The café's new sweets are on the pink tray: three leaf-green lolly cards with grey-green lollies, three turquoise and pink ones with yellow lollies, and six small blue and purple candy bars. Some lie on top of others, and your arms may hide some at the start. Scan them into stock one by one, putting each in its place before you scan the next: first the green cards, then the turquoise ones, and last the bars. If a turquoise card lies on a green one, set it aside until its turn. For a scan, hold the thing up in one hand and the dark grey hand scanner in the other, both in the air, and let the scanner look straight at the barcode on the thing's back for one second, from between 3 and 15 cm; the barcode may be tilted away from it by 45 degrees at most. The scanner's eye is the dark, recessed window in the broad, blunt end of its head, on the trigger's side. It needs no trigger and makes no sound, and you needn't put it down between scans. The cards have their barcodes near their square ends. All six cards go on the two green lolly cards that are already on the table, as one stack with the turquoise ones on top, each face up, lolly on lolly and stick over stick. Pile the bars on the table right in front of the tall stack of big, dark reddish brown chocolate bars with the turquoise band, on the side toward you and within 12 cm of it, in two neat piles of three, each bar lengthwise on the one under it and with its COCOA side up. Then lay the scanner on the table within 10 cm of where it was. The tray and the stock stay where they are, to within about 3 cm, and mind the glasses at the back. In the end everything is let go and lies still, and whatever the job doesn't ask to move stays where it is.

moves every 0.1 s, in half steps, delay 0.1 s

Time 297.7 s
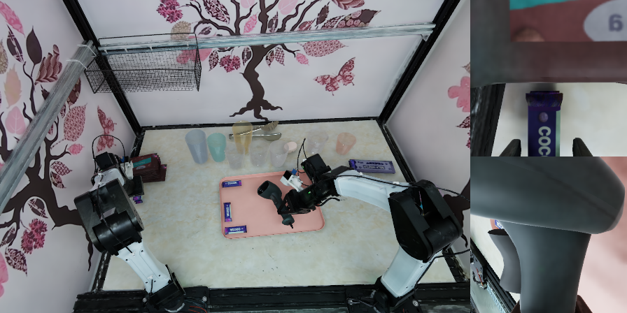C552 R531704343431571488568569525033 L395709371494593537598498522039

L569442479498540501500
L591458475495550498500
L605476467492556495500
L586490468491544493500
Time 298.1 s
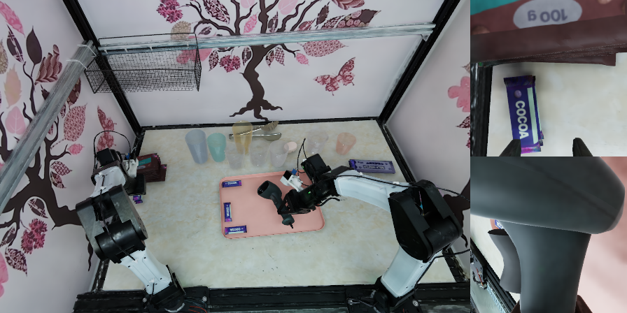C552 R531704343431571488568569525033 L404703369499593536600500504039

L585494465493546492500
L587490464495548493500
L576488470497542493500
L585484469499544492500
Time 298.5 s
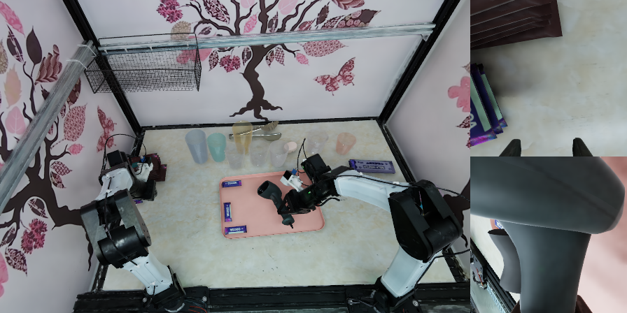C552 R531704343431571488568569525033 L415704364508595531599497485039

L588486468499546492500
L578488468499540492500
L584488467500544489500
L587488464500546489500
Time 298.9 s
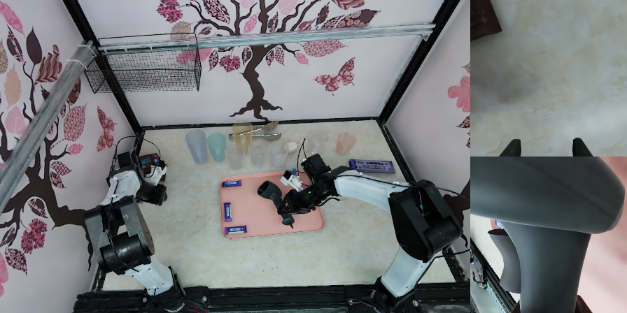C552 R531704343431571488568569525033 L424703361514595529595495469039

L578490468500540489500
L585488465501544487500
L589488463501546487500
L579488465501540487500
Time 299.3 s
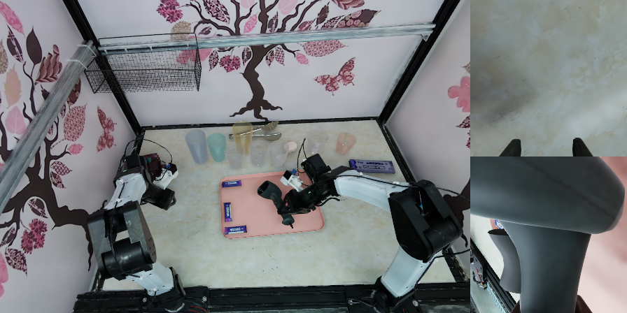C552 R531704343431571488568569525033 L434704357522594526587493452039

L586488462503544486500
L588486461505546485500
L576488464503538486500
L584486463505542485500
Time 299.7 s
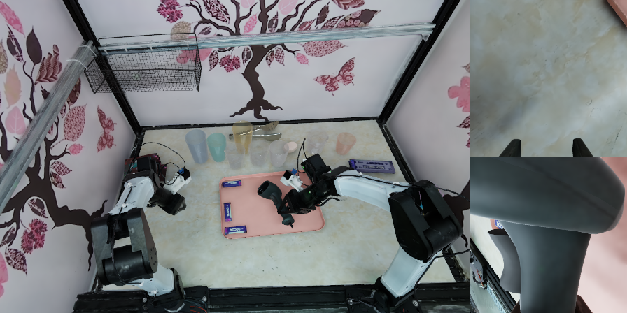C552 R531704343431571488568569525033 L445704353530593522576491436039

L587488460506544483500
L576490464505538485500
L582488464506540483500
L586486462508544482500
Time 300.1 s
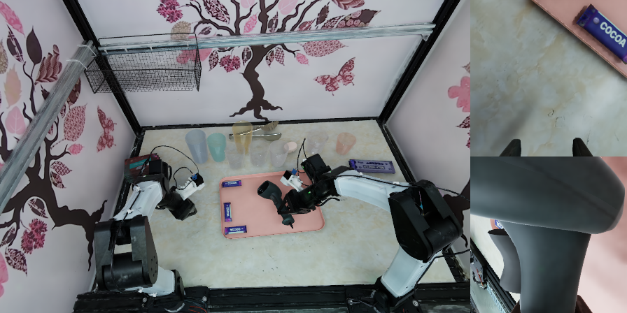C552 R531704343431571488568569525033 L455704348538591517562489422039

L575486466506538483500
L579486465510540481500
L583486465512540480500
L573486467511534483500
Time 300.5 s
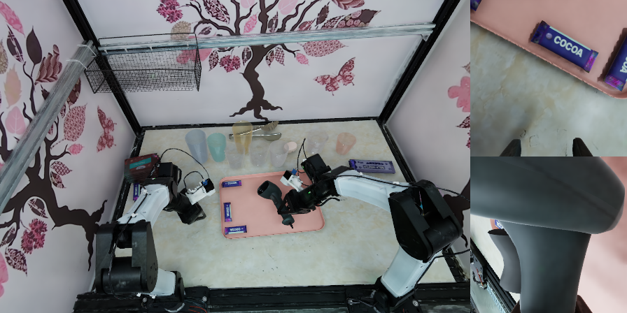C552 R531704343431571488568569525033 L464704344544589514549489414039

L579484467514538480500
L578482469515538479500
L571484472512534480500
L567482474512532480500
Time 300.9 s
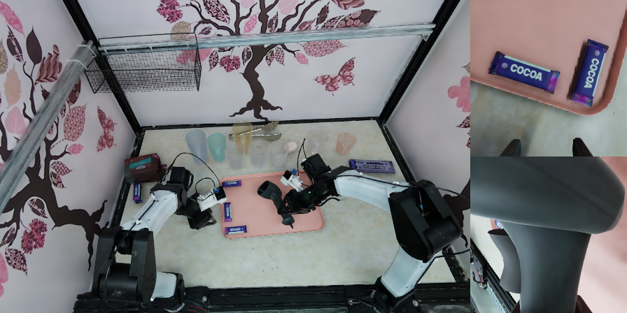C552 R531704343431571488568569525033 L474704340551585510533491406039

L560484479512528480500
L559486475510528481500
L553484477511526483500
L542482481507520484500
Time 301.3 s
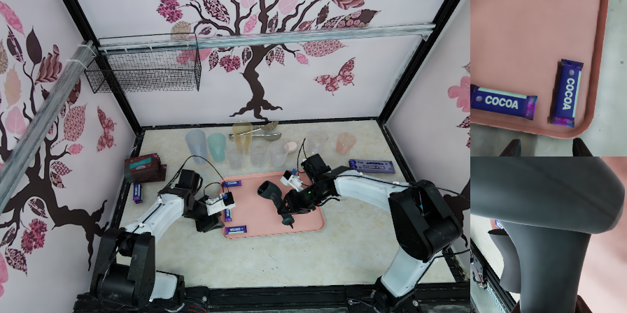C552 R531704343431571488568569525033 L481704338556582508522494403039

L537482484508518486500
L534484482506516487500
L535484480506518487500
L535484480506518487500
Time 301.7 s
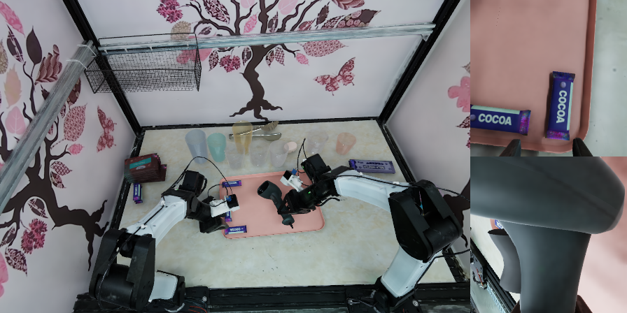C552 R531704343431571488568569525033 L484704337558581507518496402039

L534484482506518487500
L531484481504516488500
L526486484502514489500
L522486485502512489500
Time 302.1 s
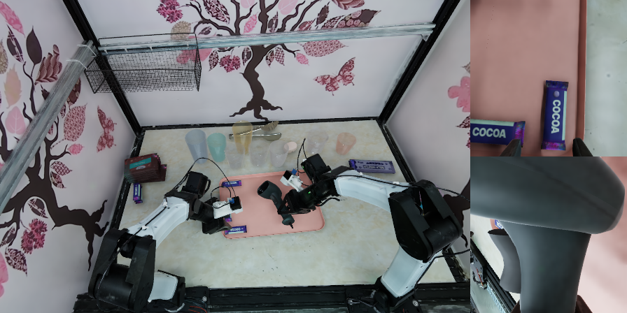C552 R531704343431571488568569525033 L487704336559580506514498401039

L518486486500510489500
L518486485501510491500
L516486485501508491500
L516486485501508491500
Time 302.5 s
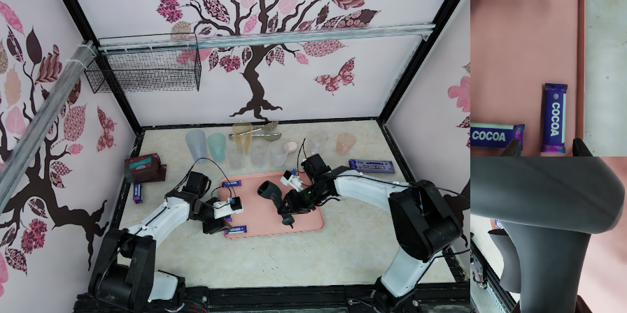C552 R531704343431571488568569525033 L487703336560580506513498401039

L513488489499508492500
L510492492500506494500
L504496494
L502498495
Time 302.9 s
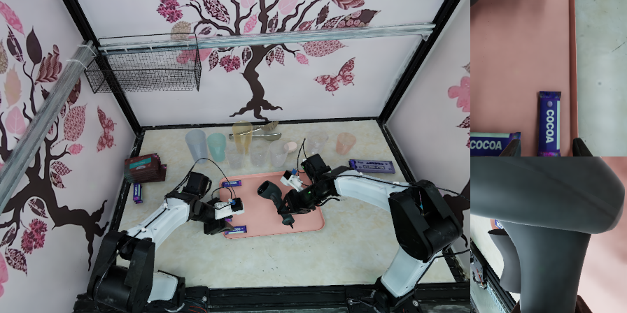C552 R531704343431571488568569525033 L489702335564577505510498400039

L499500498
hold
hold
hold
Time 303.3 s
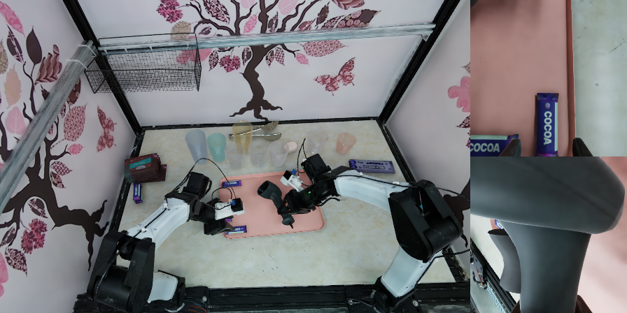C552 R531704343431571488568569525033 L489702334564577504509498400039

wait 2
L505514502
L510528505503500501500
L510528505
L511534506
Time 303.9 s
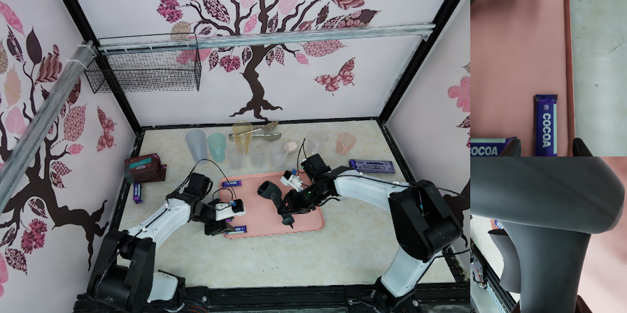C552 R531704343431571488568569525033 L490704333564577503507498400039

L509532512504496500500
L509534512504496500500
L507532512503494501500
L505520513503494501500
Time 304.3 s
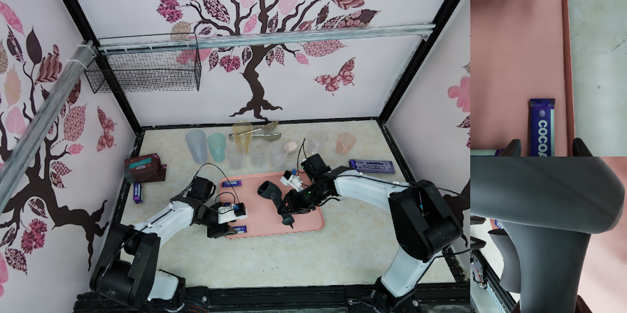C552 R531704343431571488568569525033 L492708333565576503507499400039

L503520514503494501500
L502522512
L502528510
L503528507503496503500
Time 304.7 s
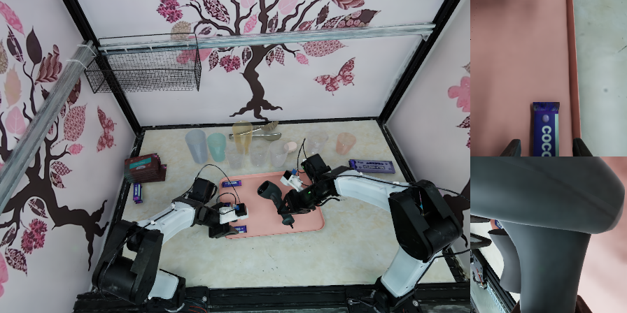C552 R531704343431571488568569525033 L492709334565576504508499400039

L501522508
L499516509
L497512510
L497512510501496504500
